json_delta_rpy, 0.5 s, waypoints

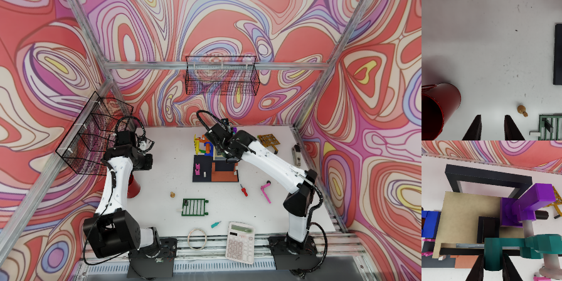R 369 -30 270, 70 -11 -71, 1 -99 17, 17. L 309 347 201, 41 -5 -91, 0 -100 5, 22. Camera -123 65 890, 64 -2 -77, -2 -100 1

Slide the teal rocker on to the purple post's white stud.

{"right": {"position": {"x": 19.5, "y": 4.5, "z": -1.6}, "rotation": {"roll": -0.4, "pitch": -0.2, "yaw": 0.1}, "grip": 0.00}, "left": {"grip": 0.25}}
